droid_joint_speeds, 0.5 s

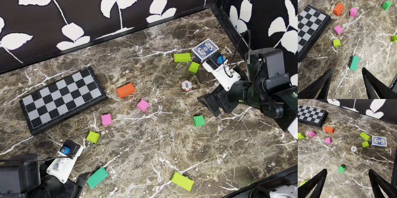R joints -1 70 56 -38 -17 -20, 329 -268 182, 59 26 -76, 40 -92 -1, 93. L joints -19 70 48 -38 16 27, 263 162 131, 35 -43 -83, -77 -64 0, 69. Camera 137 -8 759, 37 -13 -92, -36 -93 -1

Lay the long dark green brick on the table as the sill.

[0.00, 0.00, 0.00, 0.00, 0.00, 0.00, 0.00, -0.12, 0.23, -0.02, -0.04, -0.02, 0.37, 0.42]
